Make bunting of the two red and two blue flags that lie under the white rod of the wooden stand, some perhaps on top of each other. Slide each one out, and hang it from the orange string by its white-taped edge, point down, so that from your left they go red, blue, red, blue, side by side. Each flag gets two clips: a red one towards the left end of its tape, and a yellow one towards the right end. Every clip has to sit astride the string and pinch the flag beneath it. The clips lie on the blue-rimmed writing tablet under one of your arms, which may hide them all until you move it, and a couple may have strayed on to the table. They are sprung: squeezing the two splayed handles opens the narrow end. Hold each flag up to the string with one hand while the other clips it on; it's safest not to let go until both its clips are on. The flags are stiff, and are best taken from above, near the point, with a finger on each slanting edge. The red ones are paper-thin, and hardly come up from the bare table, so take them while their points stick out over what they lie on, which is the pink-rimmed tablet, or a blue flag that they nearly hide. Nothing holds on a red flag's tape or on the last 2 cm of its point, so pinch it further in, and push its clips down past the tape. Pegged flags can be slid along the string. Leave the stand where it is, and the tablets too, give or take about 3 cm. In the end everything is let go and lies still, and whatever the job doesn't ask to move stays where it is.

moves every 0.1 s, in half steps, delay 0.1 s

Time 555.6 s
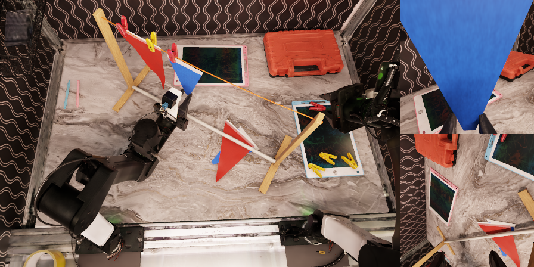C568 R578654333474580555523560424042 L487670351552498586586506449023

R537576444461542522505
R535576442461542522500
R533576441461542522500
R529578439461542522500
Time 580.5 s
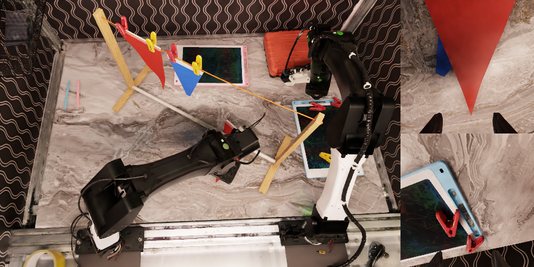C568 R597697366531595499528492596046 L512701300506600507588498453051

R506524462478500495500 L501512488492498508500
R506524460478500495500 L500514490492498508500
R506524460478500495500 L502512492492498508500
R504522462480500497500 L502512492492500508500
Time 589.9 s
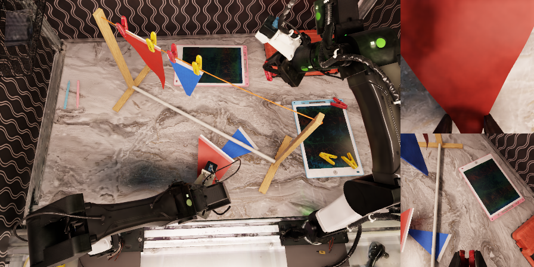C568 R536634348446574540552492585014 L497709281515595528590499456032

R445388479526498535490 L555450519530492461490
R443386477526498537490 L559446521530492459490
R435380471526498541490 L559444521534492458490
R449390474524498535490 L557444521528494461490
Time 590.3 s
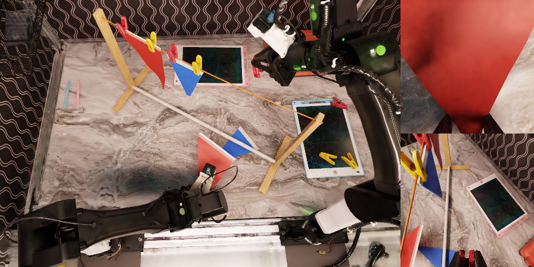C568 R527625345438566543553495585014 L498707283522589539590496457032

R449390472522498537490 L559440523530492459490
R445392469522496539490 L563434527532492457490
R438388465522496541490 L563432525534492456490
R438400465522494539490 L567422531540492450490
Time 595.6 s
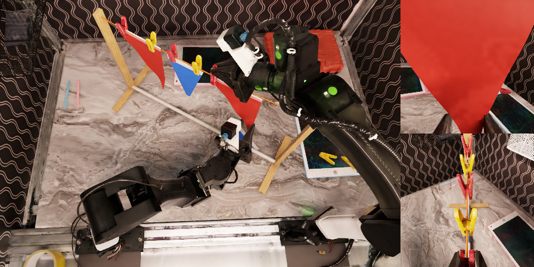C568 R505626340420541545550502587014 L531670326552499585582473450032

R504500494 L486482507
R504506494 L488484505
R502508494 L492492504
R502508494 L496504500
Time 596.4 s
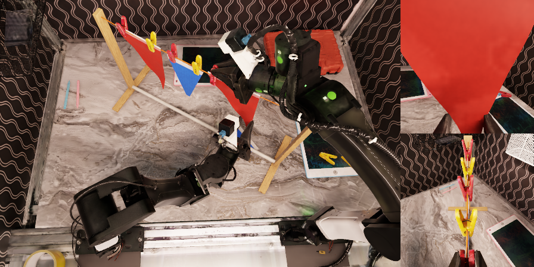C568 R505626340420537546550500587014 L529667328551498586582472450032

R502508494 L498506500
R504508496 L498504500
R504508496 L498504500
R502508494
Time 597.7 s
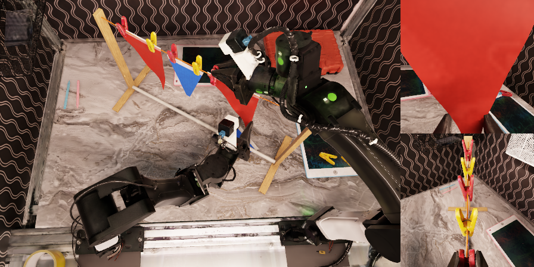C568 R505627339420538546550500587020 L529668327551498586583473451032

R498484504
R500482506
R500482506
R500482506
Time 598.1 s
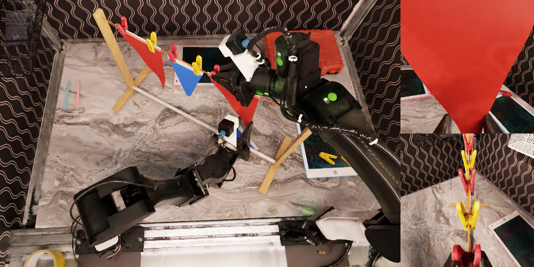C568 R506628339420540545550502587022 L529668327551498586583473451032

R498482506506502502521
R498482508506502504521
R496482510508502504511
R496480510508502504500
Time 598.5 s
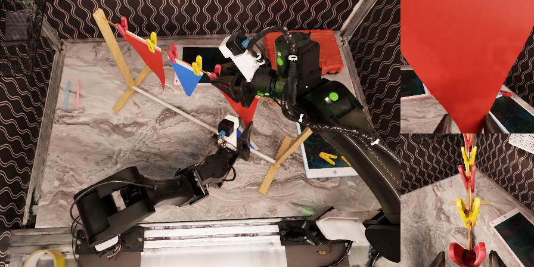C568 R506628338421542544550502587042 L529668327551498586582473451032

R496480510508502504500
R496484510508500504500
R496490508506500504500
R498496506
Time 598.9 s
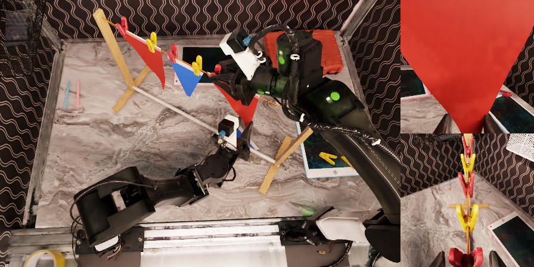C568 R506626339420539546550501587042 L529668327551498586582473451032

hold
R500504502
R500506500
R500508498
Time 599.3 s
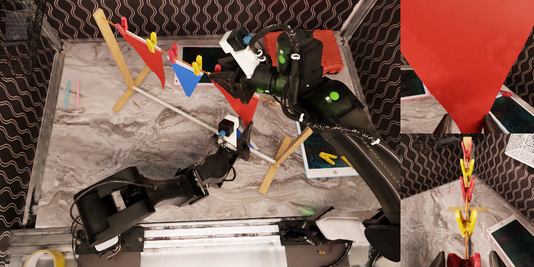C568 R506625339420537546550500587042 L529668327551498586582473451032

R500506498
R500506498
R500506498
R500506498
R500506498
R500506498
R500506498
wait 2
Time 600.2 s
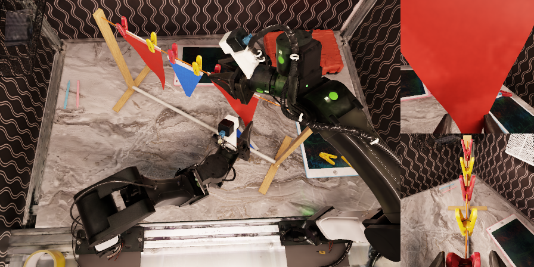C568 R506626339420538546550500587042 L529668327551498586582472451032

hold
hold
R520464491498502500500
R541432482494506500500
R563424481486514503500
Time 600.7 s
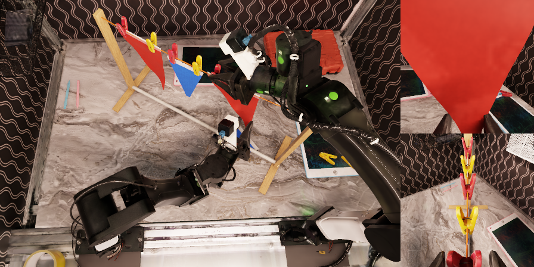C568 R506625339420539546550501587042 L529668327551498586582472451032

R577434481478522505500
R585478480464528504500
R587500478456534506500
R587504476456536508500
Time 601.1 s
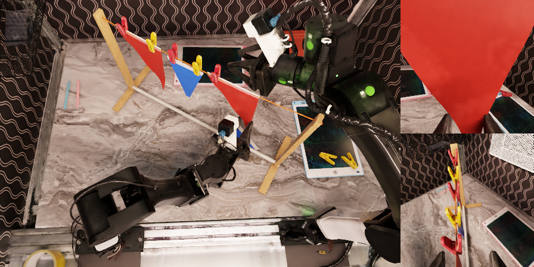C568 R517616339424541551559509580042 L529668327551498586582472451032

R589500474457540510500
R589498476459542512500
R589498476461544512500
R587502476463544512500
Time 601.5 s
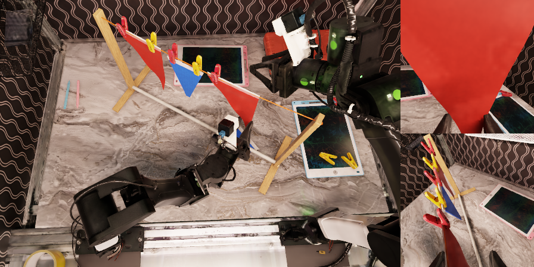C568 R531619337433550555573530561042 L529668327551498586582472451032

R585506474463544512500
R581508472463546512500
R579514472463546510500
R577518471463546510500
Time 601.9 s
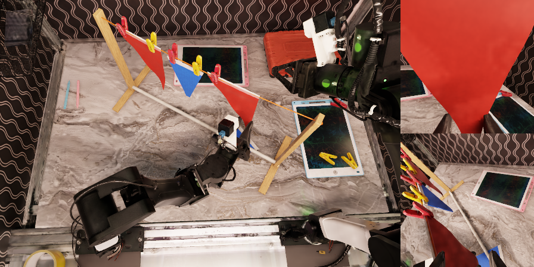C568 R542621336441556558581542541042 L529668327551498586582472451032

R577520471463546512500
R575524471463546512500
R571526469465546512500
R568532467465546512500
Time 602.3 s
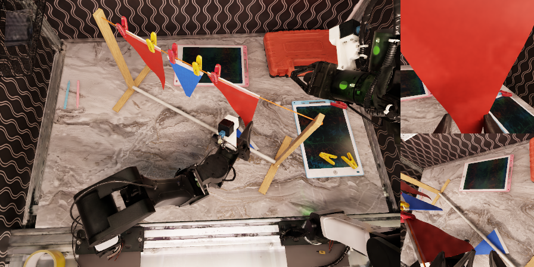C568 R554624334452564560584553511042 L529668327551498586582472451032

R566540467463546512500
R564546467461546512500
R561548469461546512500
R559550469463546514500
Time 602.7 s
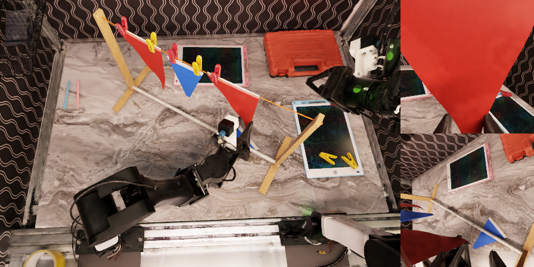C568 R562629332459570559580559486042 L529668327551498586582472451032

R557550469463546514500
R556550466465546514500
R551550468465546514500
R551554468465546514500
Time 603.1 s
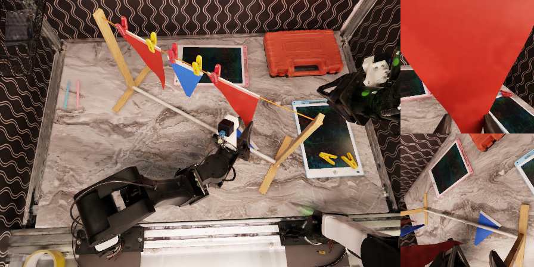C568 R571637330466576554569560459042 L529668327551498586582472451032

R549554468465546514500
R549556468465546514500
R547558468465546514500
R545562470463546514500
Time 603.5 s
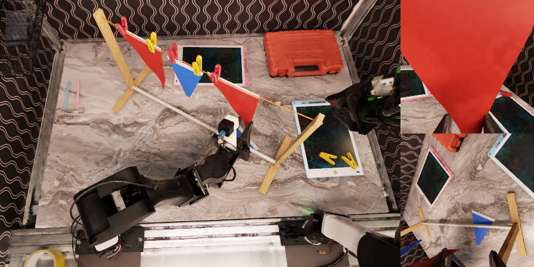C568 R579646328470582549552557436042 L529668327551498586582472451032

R545566470463546514500
R543568470463546514500
R543572470461546514500
R543574472463546514500
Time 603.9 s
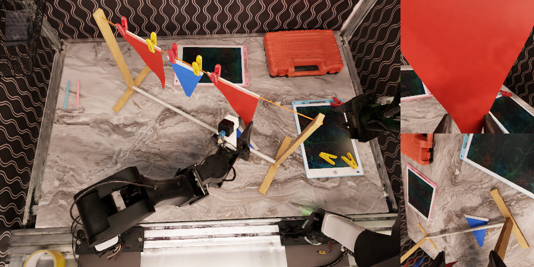C568 R585656325473587541531549418042 L529668327551498586582472451032

R545574474465546514500
R545574474465546514500
R543574474465546514500
R543574474465546514500
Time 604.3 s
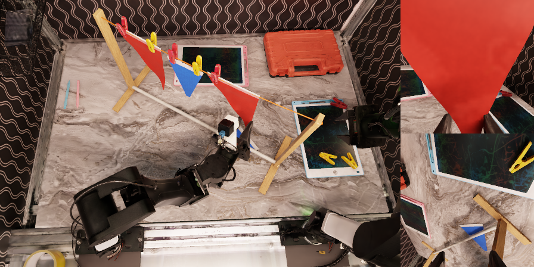C568 R592668322473591533508536407042 L529668327551498586582472451032

R541576470465546514500
R542576468467546515500
R540576466467546513500
R540572466467544513500
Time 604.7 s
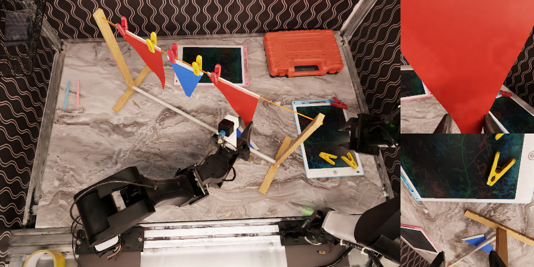C568 R599680319471592526483522404042 L529668327551498586582472451032

R536566468469540511500
R527552471474532509500
R519544473478526507500
R515538475482520505500
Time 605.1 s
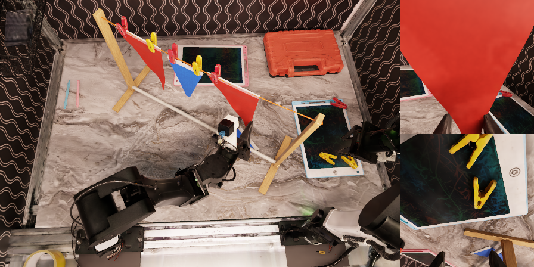C568 R604691317470593521463509408042 L529668327551498586582472451032

R513536475482518505500
R509532476482514503500
R505526478484510503500
R501524478486508501500
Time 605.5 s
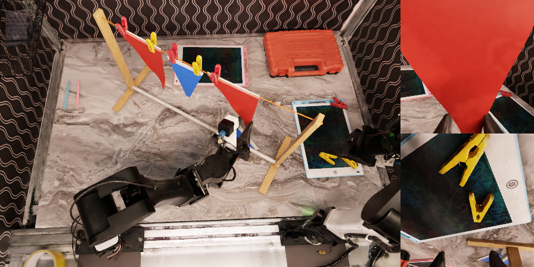C568 R606695316470593520457506410042 L529668327551498586582472451032

R499524476488506501500
R499524476488504503500
R501522478488504503500
R501518480488504501500
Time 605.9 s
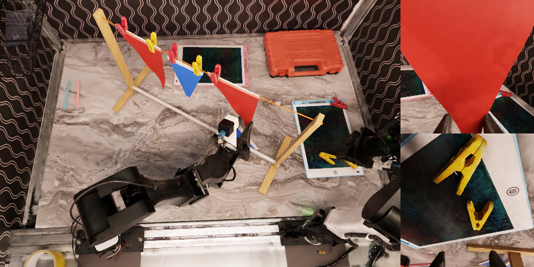C568 R607698316470593521456505411042 L529668327551498586582472451032

R497514480488502501500
R497508478488502501500
R495506478488502503500
R495506478486502503500
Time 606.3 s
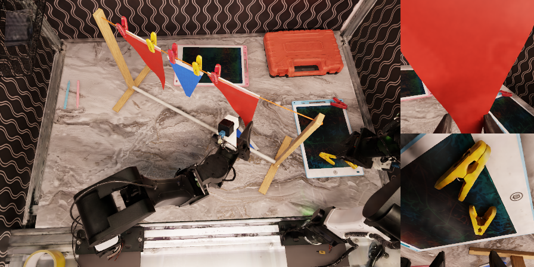C568 R607699316470593521455506411042 L529668327551498586582472451032

R495506476486502503500
R495504478488502503500
R495502482490502504500
R495500488494502502500
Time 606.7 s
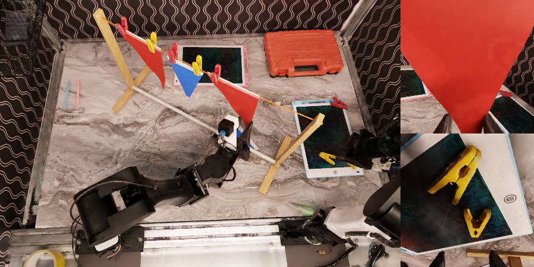C568 R607700314470594518455503411042 L529668327551498586582472451032

R496500494
hold
hold
hold
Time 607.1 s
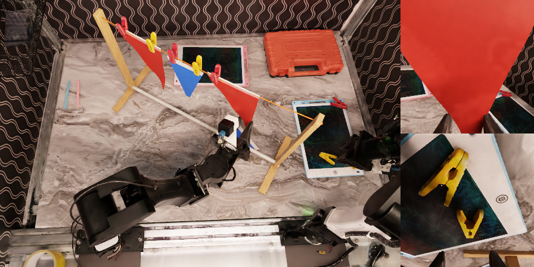C568 R606700313469594516454500411042 L529668327551498586582472451032

hold
R500518498
R502532496500498500500
R504540498
R510530504
R512526509506496496500
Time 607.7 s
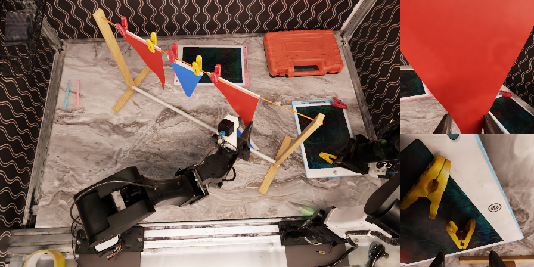C568 R605704311467594513454497412042 L529668327551498586582472451032

R514522511506496496500
R512524509506494496500
R510518508506494496500
R508516508506494496500
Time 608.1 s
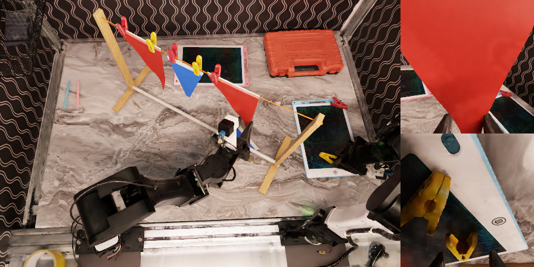C568 R606708311468594514454497412042 L529668327551498586582472451032

R508516508506496496500
R508520508506496496500
R508522508504496496500
R508516508504496496500
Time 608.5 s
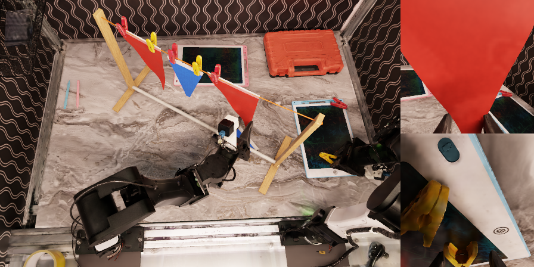C568 R606710311468594514454497411042 L529668327551498586582472451032

R510510510504496496500
R508504508504496496500
R506504508504496498500
R506504506504496498500
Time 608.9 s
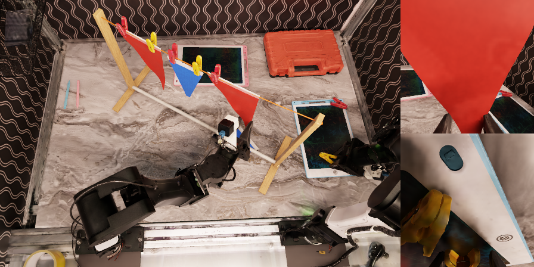C568 R606711311468594514454498411042 L529668327551498586582472451032

R506504506504496498500
R506502506
R504500504
hold
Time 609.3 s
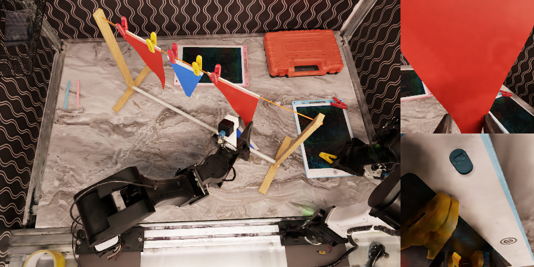C568 R607712312469594515455499411042 L529668327551498586582472451032

hold
hold
hold
R500500502500500500465
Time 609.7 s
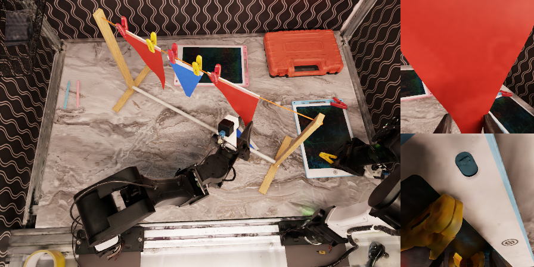C568 R607712312469594515456500410042 L529668327551498586582472451032

R500500502500500500465
R500500502500500500483
R500500502500500500494
R500500500500500500494
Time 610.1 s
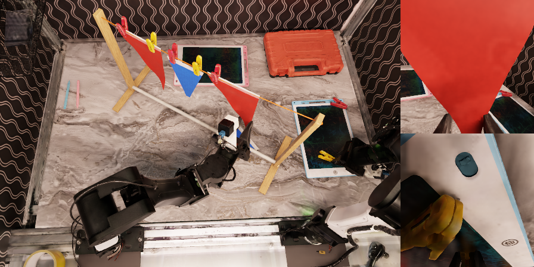C568 R607712312469594515456500410014 L529668327551498586582472451032

R500500502500500500494
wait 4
R498460504504496498490
R494422508506492496490
R483404517514480491490
R471402523521470487490
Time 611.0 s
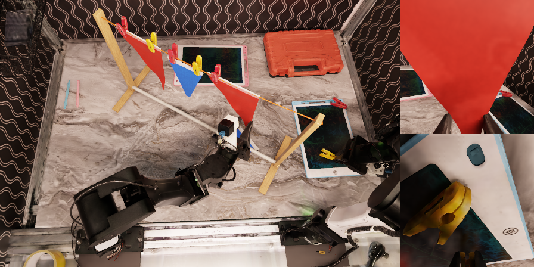C568 R608707314470594516457502410014 L529668327551498586582472451032

R459418520523462487490
R457430518523458487490
R461432522527458487490
R463426528531456485490
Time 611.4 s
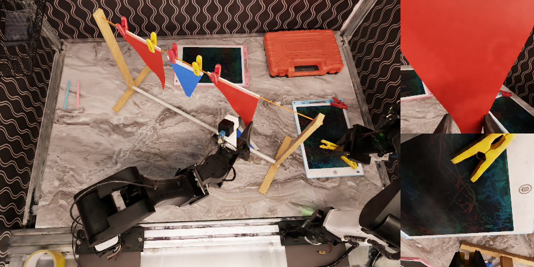C568 R602694319474594522478516404014 L529668327551498586582472451032

R464422532535456484490
R462420532537456484490
R462418532537456484490
R463418530537456484490
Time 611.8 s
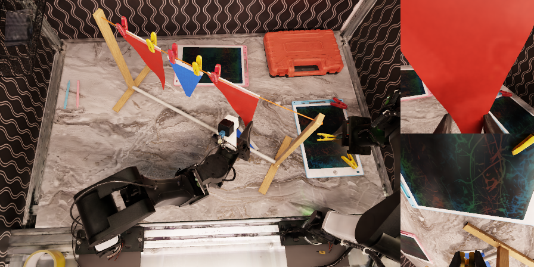C568 R596684323476592531500532405014 L529668327551498586582472451032

R462416532539456484490
R461416530539454484490
R461412530539454484490
R461410530541454482490
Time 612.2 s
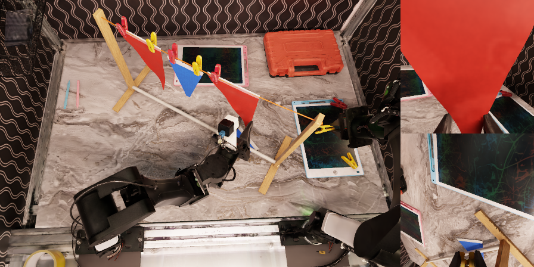C568 R592675327476589538520543412014 L529668327551498586582472451032

R459408528541454482490
R457408524543456482490
R457406524543456482490
R457406524543454482490
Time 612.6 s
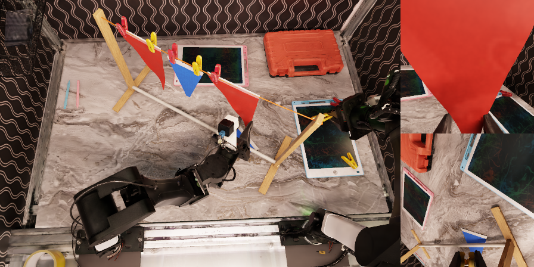C568 R586664332474585547542553427014 L529668327551498586582472451032

R455404522543454482490
R453404520545454482490
R449406516543454482490
R449404514545454482490
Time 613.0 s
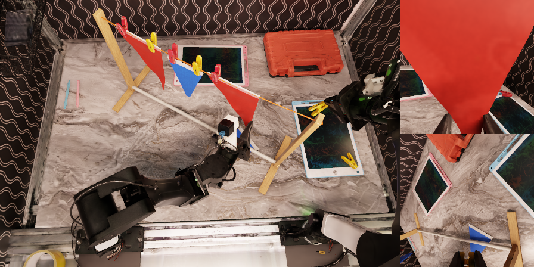C568 R580654335470579554560559447014 L529668327551498586582472451032

R447402512545454482490
R448404510545454482490
R446404508545454482490
R444406505545452482490
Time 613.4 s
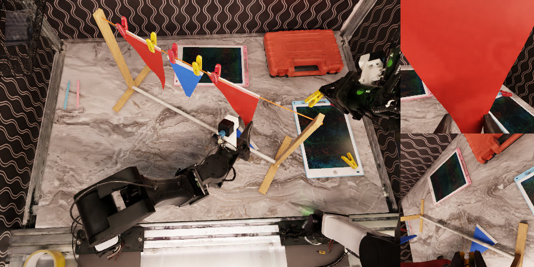C568 R573642338465572560575560472014 L529668327551498586582472451032

R444410503545452482490
R442416503543452482490
R440420501541454484490
R438420499541454484490
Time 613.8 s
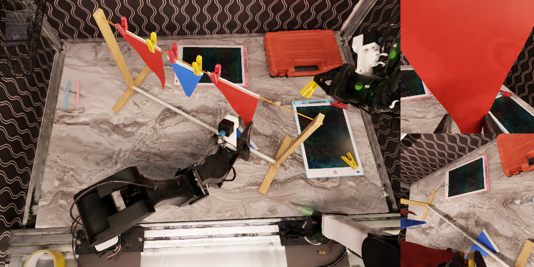C568 R565631338457564564583556500014 L529668327551498586582472451032

R438422495543454484490
R438422491543452484490
R436426489543452484490
R435426487543452484490
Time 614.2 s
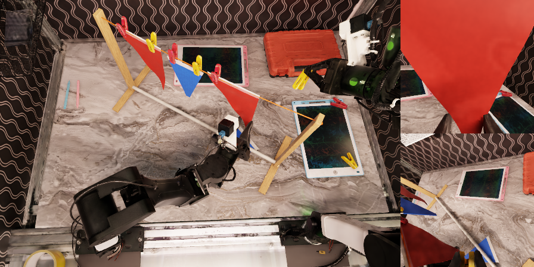C568 R555621338447557563584545530014 L529668327551498586582472451032

R433430481543452484490
R433432479543452486490
R433434475543452486490
R433436471543452488490
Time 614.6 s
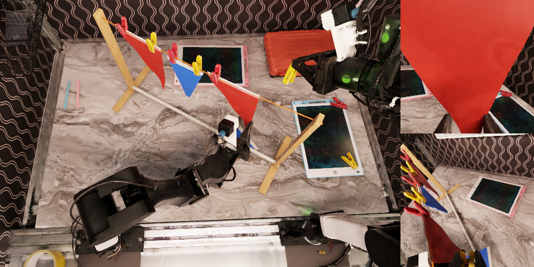C568 R546614336439552560579532552014 L529668327551498586582472451032

R431440467541452488490
R432442463541452488490
R434450461539454490490
R440460461536456492490
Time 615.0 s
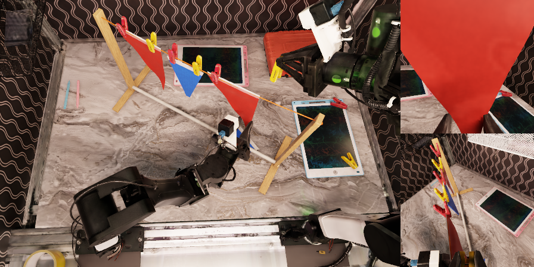C568 R535607332430548553566516573014 L529668327551498586582472451032

R451480468530464493490
R459494476526472497490
R469510487520482501490
R478516493518488503490
